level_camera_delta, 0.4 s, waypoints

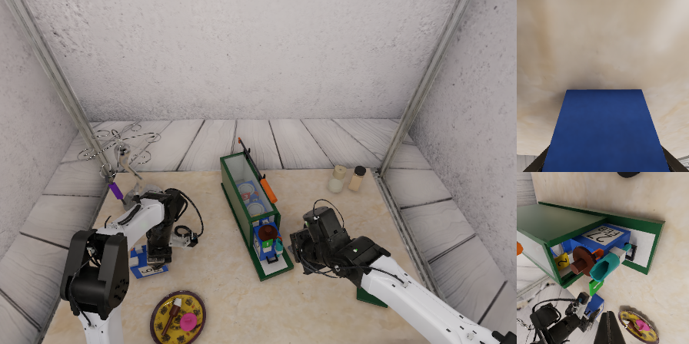R 106 675 369, -40 77 50, 26 61 -75, 0. L -305 813 413, -32 94 -9, 29 0 -96, 70. Camera 863, 1 72 69, 100 -2 0

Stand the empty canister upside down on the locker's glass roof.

R485533501552518508500 L499475494498500500459
